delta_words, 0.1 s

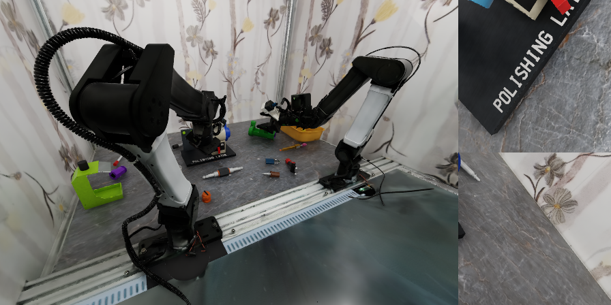R 150 282 827, -83 21 52, 30 -62 72, 66. L -95 327 609, -10 81 57, 81 40 -43, 29. Camera 430, 0 48 88, 100 0 0

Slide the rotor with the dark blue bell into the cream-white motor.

R left 37 down 7 near 21 tipaway 3 ccw 12 tipright 9 close 1 L right 27 down 1 near 12 tipnear 9 cw 9 tipleft 5 close 1
